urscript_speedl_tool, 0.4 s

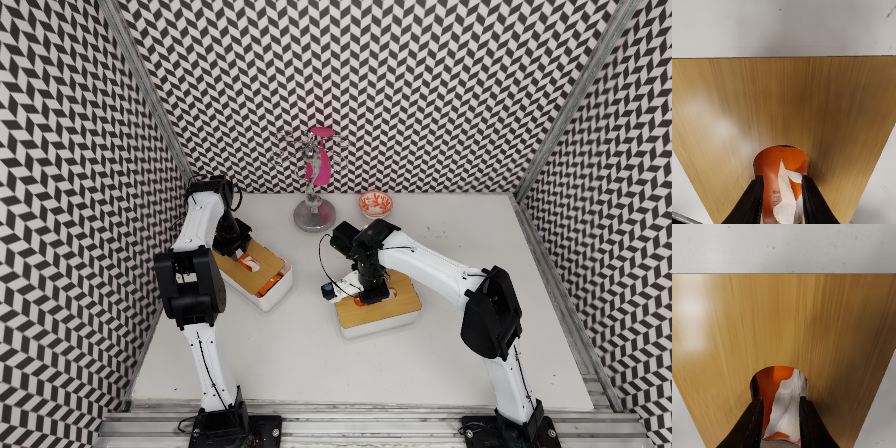R 72 778 401, 2 100 0, -24 0 97, 28. L -281 777 534, 4 100 1, 62 -3 78, 28. Camera 890, -1 77 63, 100 1 0

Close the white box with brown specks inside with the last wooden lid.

speedl(in_tool([-0.027, 0.032, -0.004, -0.09, -0.03, 0.01]), a=5) # right
rq_move(150) # right
speedl(in_tool([-0.054, 0.031, -0.002, -0.06, -0.04, 0.01]), a=5) # left
rq_move(151) # left
